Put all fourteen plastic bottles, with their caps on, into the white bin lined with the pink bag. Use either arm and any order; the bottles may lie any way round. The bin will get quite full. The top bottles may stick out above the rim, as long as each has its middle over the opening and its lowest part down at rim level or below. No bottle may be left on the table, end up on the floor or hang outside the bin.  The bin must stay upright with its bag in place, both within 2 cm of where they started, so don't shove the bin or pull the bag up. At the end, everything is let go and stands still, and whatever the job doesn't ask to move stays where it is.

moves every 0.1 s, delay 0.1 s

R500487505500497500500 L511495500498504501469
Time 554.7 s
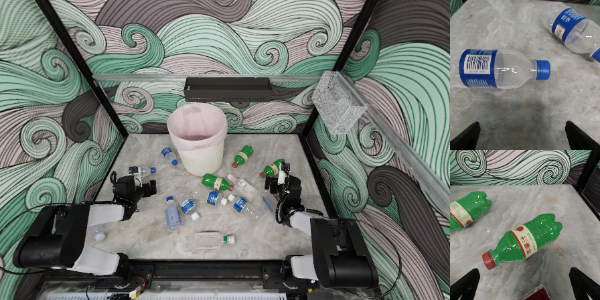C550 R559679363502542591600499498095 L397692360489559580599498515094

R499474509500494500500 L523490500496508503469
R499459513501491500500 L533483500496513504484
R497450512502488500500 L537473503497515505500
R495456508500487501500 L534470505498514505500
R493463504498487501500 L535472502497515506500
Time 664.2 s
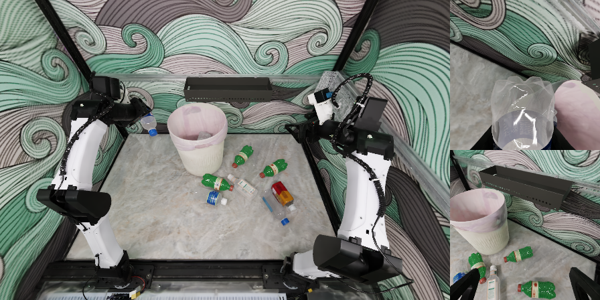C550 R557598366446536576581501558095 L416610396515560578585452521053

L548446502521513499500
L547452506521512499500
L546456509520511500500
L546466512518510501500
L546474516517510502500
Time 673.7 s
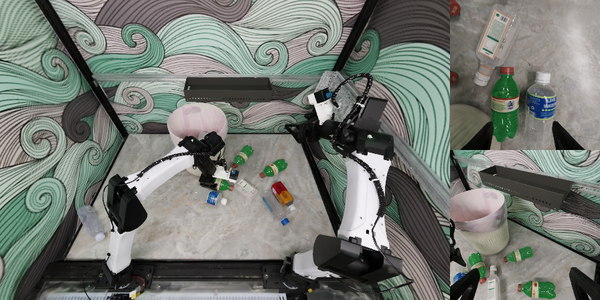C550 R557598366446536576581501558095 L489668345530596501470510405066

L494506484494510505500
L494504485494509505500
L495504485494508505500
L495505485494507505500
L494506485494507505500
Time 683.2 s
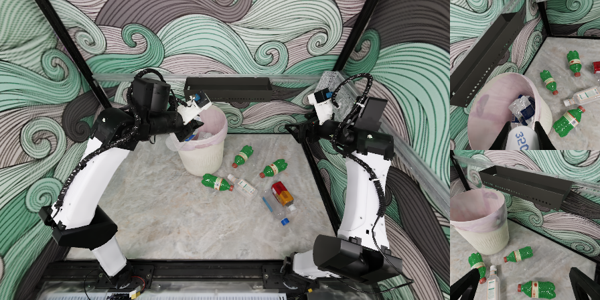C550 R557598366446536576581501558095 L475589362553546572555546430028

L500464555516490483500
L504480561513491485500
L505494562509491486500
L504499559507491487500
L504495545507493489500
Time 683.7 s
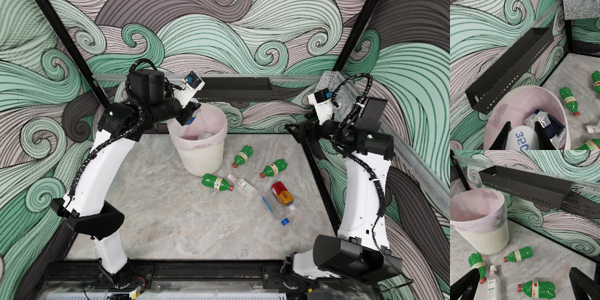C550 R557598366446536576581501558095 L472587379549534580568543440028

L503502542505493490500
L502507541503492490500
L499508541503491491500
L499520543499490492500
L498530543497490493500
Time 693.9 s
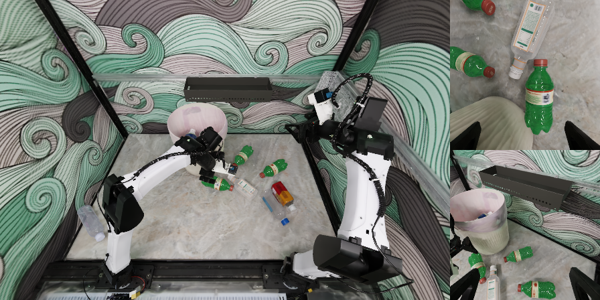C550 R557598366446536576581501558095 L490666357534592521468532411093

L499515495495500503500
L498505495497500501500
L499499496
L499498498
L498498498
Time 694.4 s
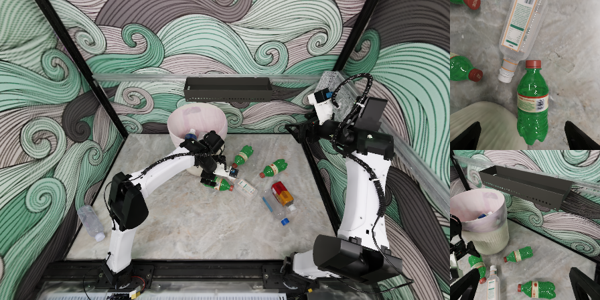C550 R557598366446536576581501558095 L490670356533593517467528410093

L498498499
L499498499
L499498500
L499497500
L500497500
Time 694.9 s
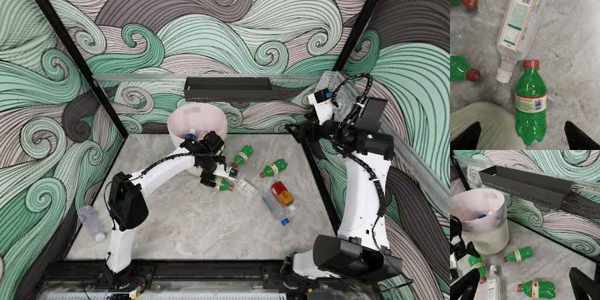C550 R557598366446536576581501558095 L490671356532593516467527410093

L500496501
L500496501
L500496501
L500496501
L500496501
L500496501
L500496501
L500496501
L500496501
L500497501
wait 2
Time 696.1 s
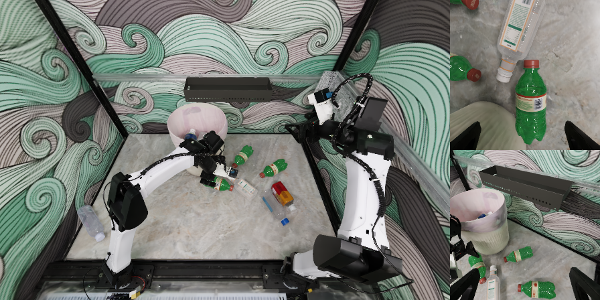C550 R557598366446536576581501558095 L490670356532593517467528410093

hold
L503512502501499502500
L507525503501499503500
L509539505502498505500
L510552505502498508500
L509553507502497508500
L507558508501497508500
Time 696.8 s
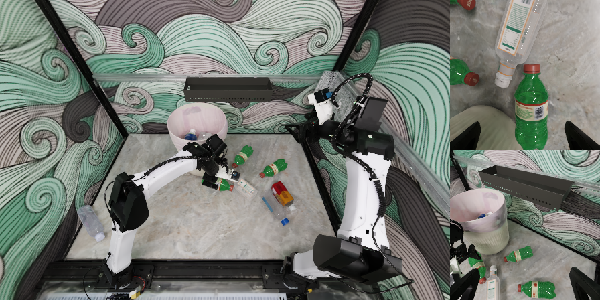C550 R557598366446536576581501558095 L493676356531593519467529410093

L504559509501497508500
L502554509501497507500
L502550508501498505500
L501539505500498504500
L501530504500499504500
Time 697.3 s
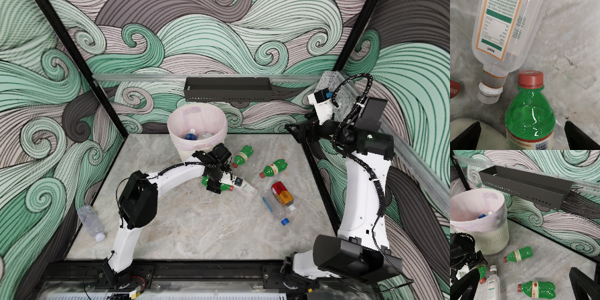C550 R557598366446536576581501558095 L494688357527594521467529410093

L500525503500499504500
L499525502499499504500
L499525501499499505500
L498525500498499505500
L498522499498499504460
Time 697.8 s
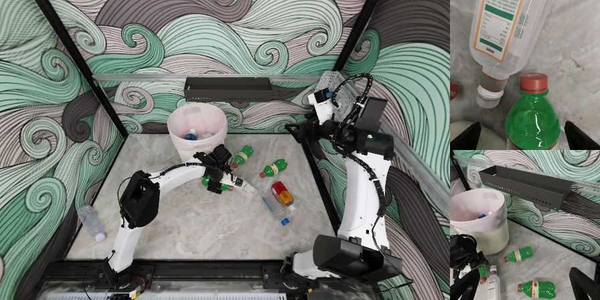C550 R557598366446536576581501558095 L495691358525594521467529410093

L499512500499499502460
L500502501501499501474
L499500501501500500489
L499500500500500500491
L499501499500500500491
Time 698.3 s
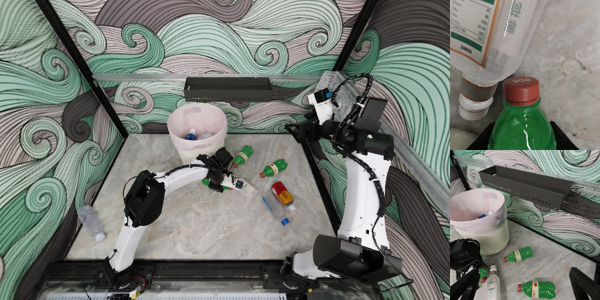C550 R557598366446536576581501558095 L495694358523595521467528410059

L499500499499500500491
L498493498
L498486497
L498471494
L497457492
L499457494
L502461498502500498490
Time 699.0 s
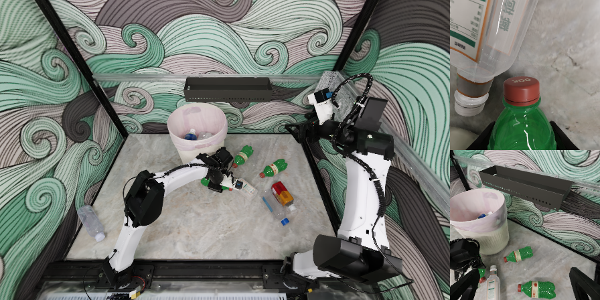C550 R557598366446536576581501558095 L493692357521596518467525409059

L502468498503500497490
L502471499503500497490
L503471501503500497490
L503471501503500497490
L504473502504500496490
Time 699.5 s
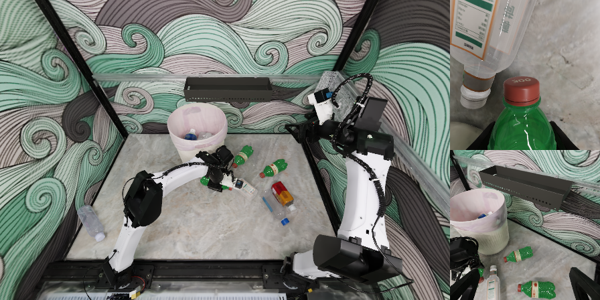C550 R557598366446536576581501558095 L493689356520596518467524409059

L503480502503500497490
L501491501
L500502501
L500507500
L500507500
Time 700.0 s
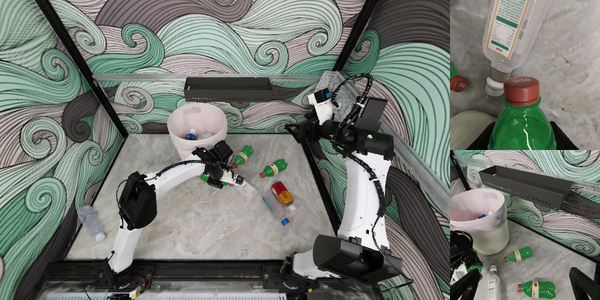C550 R557598366446536576581501558095 L494682356524595521468528410059

L500507500
L500507501
L500507500
L500506500
L500506500
L500506500
L500506500
L500505500
L500503501
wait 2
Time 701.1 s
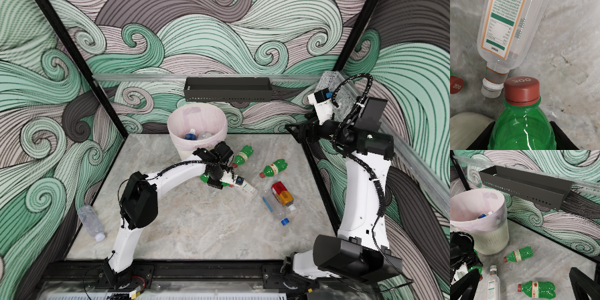C550 R557598366446536576581501558095 L494683356523595520467527409059

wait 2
L502482500501496496507
L503465499501492492500
L504441499502487486500
L504419497503484481500
L503425496503488483500
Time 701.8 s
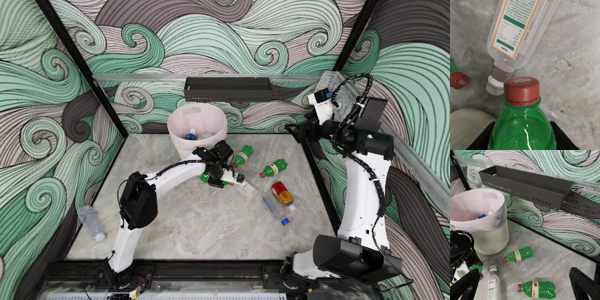C550 R557598366446536576581501558095 L495678357526594523478529407059

L502417496504487481500
L500418496502485480500
L496415494501483478500
L493408495502482476500
L492426494502487481500
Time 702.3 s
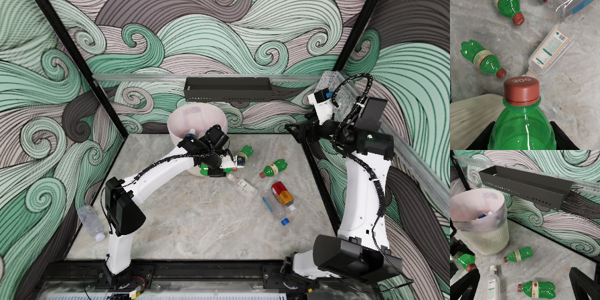C550 R557598366446536576581501558095 L496652357540585533503535406059

L490425495503488480500
L488425495502487480500
L485418496503485477500
L487430496504489481500
L484426494504489479500
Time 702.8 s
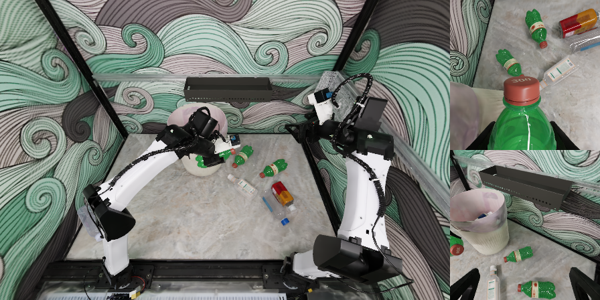C550 R557598366446536576581501558095 L493629359550575544527535410060

L482424496505489478500
L479418500506487475500
L476417505507487475500
L475419509509488475500
L475427515509489477500
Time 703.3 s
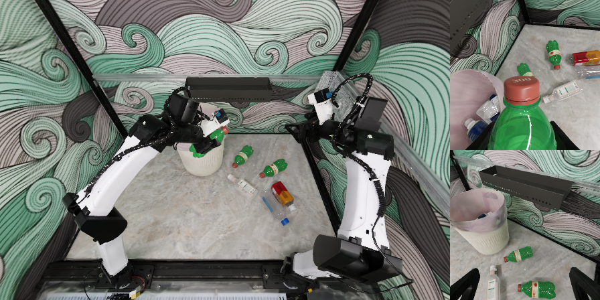C550 R557598366446536576581501558095 L486607362557560557549531418060

L475438521509490478500
L478446527510491480500
L482457533509492481500
L491467524508496486500
L495477529507497487500
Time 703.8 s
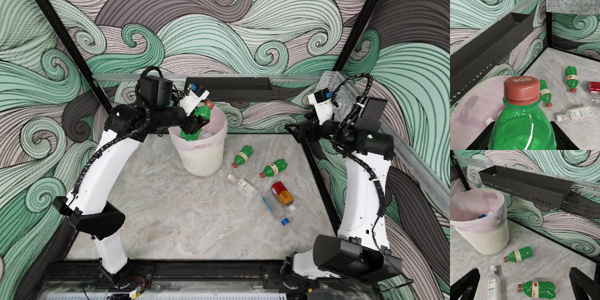C550 R557598366446536576581501558095 L476594373557545569566524429060

L495484534506497488500
L494491539505496488500
L491496543504495489500
L495492528505497491500
L499497524503498492500
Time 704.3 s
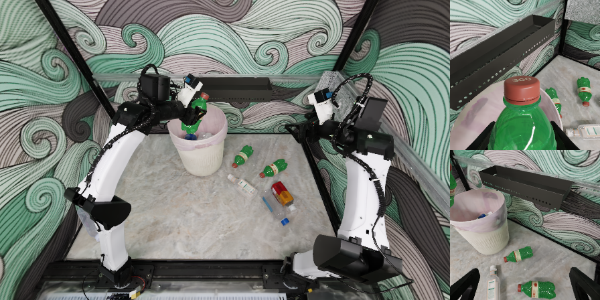C550 R557598366446536576581501558095 L472599387555543572573517434060

L501501522501498492500
L501504522500499493500
L500516523497498495500
L500520522496497496500
L500521520495497495500
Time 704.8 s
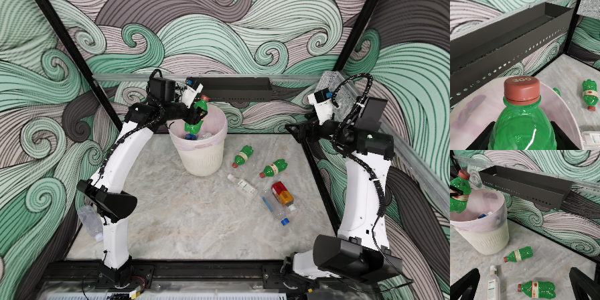C550 R557598366446536576581501558095 L472609395553547571577509437060

L501512515497498496500
L501518515496497496500
L502522514495497497500
L502527514493497497500
L501524513494497498500
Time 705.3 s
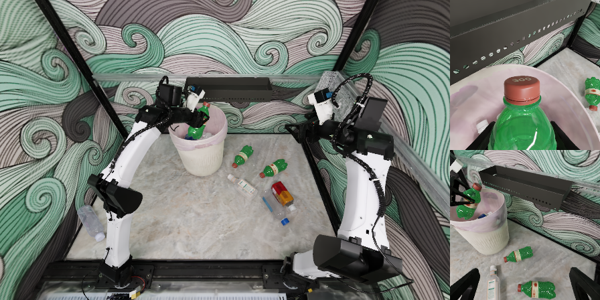C550 R557598366446536576581501558095 L473619399551553568579501439060

L503531511492497498500
L504531508491497499500
L505531506491496499500
L508537503489496500500
L509539501488496500500
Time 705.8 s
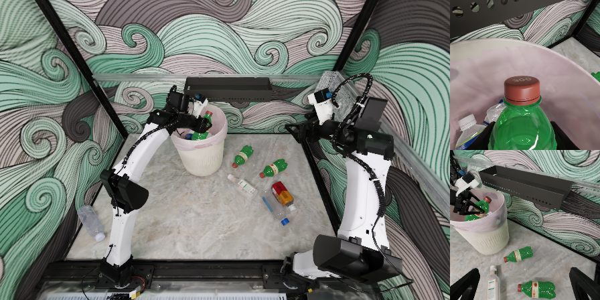C550 R557598366446536576581501558095 L474636403548563561582492444060

L508526499492497500500
L509521498494498500514
L509523497493498501500
L507520498495499501509
L503511498497499501500
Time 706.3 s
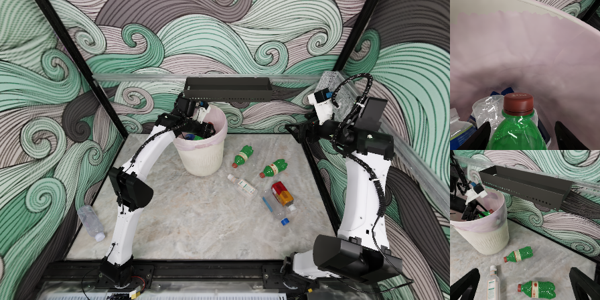C550 R557598366446536576581501558095 L477646403546570556584487447072

L497489499502498499500
L494476499504498498500
L488459498507496496500
L482441497511495495500
L477424495515493494500
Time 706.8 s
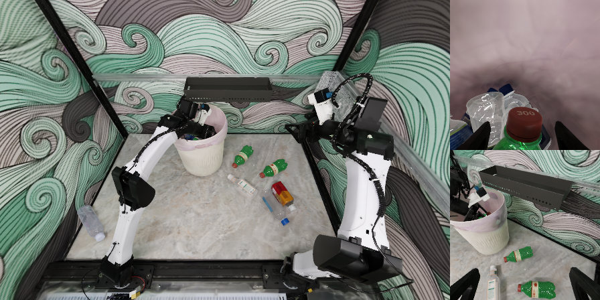C550 R557598366446536576581501558095 L477646403545570556585485449072

L479428495514494494500
L475423494516493494500
L475428492515493495500
L474429490515491496500
L473432486514491496500
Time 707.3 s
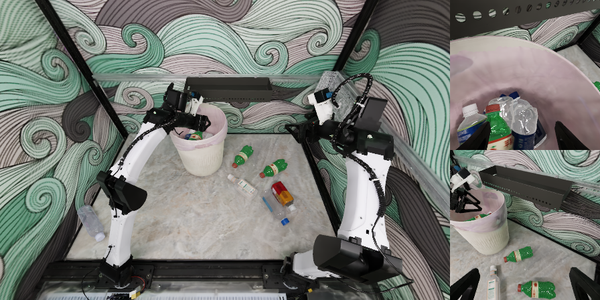C550 R557598366446536576581501558095 L470626401544560567588487454072

L474435482512491496500
L479450485510494497500
L484465490507495498500
L489479494505497499500
L492485497504498500500
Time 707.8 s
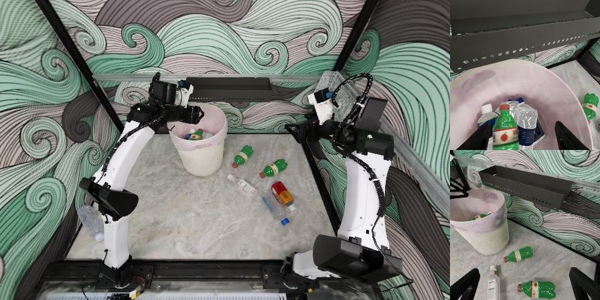C550 R557598366446536576581501558095 L466613397541553574590488459072

L492485497504498500500
L493482496505499499500
L493483496504499499500
L495483497504499499500
L498485499504500499500
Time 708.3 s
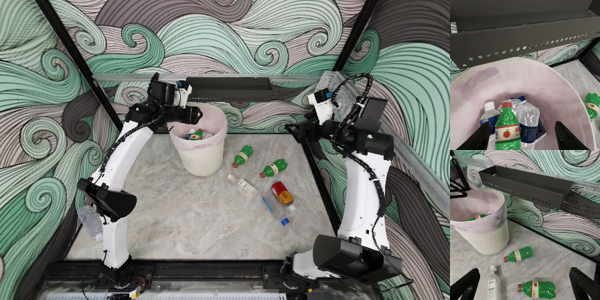C550 R557598366446536576581501558095 L464612396539553575591488460072

L500490500503500499500
L501492501
L501493501
L501493500
L501497500
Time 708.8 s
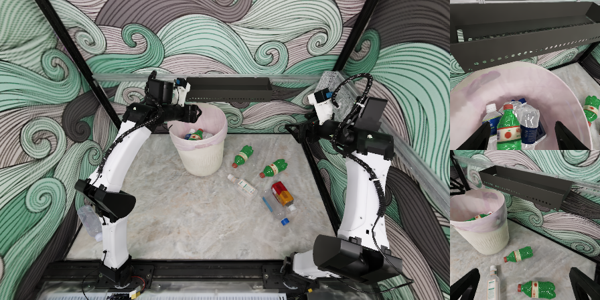C550 R557598366446536576581501558095 L464610397540551576591488460072

hold
hold
hold
hold
L487500493499498501500
L475499486498495501500
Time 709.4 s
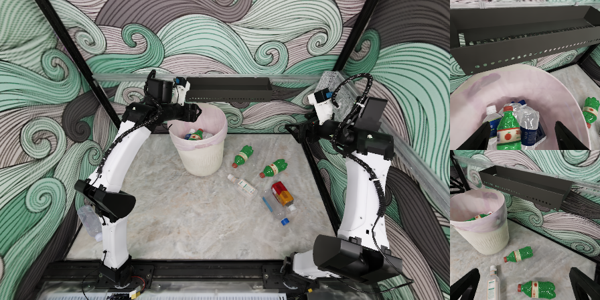C550 R557598366446536576581501558095 L463609396540550577591488460072

L463500480497493502500
L458498479498491501500
L463502483497491501500
L466510484496492501511
L466517485494491501511
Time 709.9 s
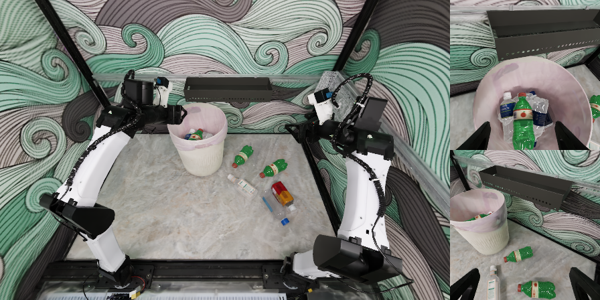C550 R557598366446536576581501558095 L448603386532550580595490469077

L463523482492491502506
L474519489494493501500
L474519487494493501500
L473523485493493501500
L466529482491491501500
